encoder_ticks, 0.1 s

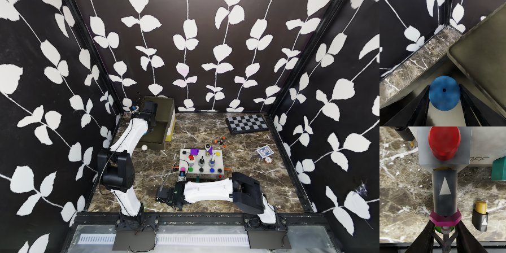R joints 83 123 90 -54 20 82, 119 96 34, 34 0 -94, -3 -100 -1, 33. L joints -8 102 90 -50 -31 -44, 437 330 200, 46 45 -76, 69 -72 0, 53. Camera -118 68 886, 63 -1 -77, 0 -100 1
2991,3451,3069,1438,2281,2986,33,1953,3210,3067,1481,1691,1548,53

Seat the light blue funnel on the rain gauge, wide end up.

2991,3451,3069,1437,2281,2986,23,1955,3207,3064,1480,1697,1546,44
